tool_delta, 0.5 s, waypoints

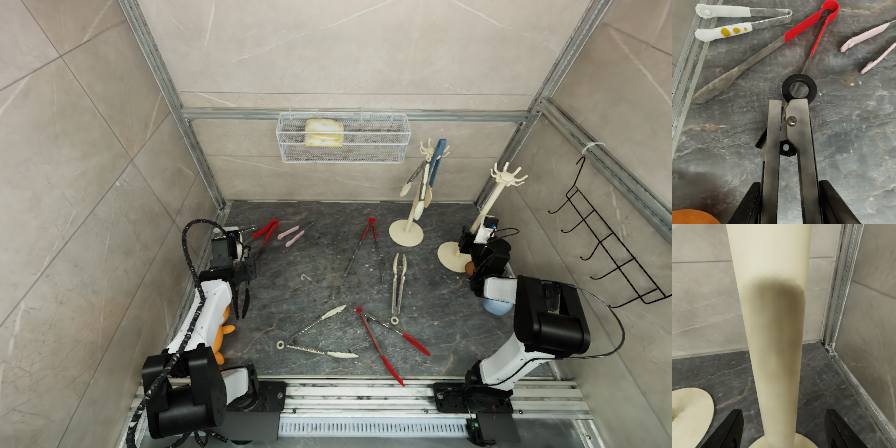R 473 716 576, 18 15 97, 98 0 -18, 55. L -286 746 446, -10 78 61, 99 0 16, 37. Camera 885, 1 77 64, 100 -1 0

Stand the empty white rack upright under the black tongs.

R499500500501499500460 L503500500500502500463
